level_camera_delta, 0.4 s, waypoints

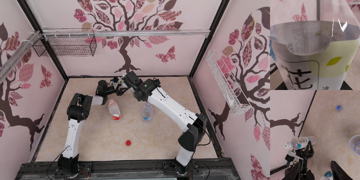R 27 599 500, 6 71 70, 43 62 -66, 57. L -77 770 682, 90 4 42, 42 4 -91, 59. Camera 881, 0 77 64, 100 1 0

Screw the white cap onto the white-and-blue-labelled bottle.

R500500500500500500501 L495523499495499501489
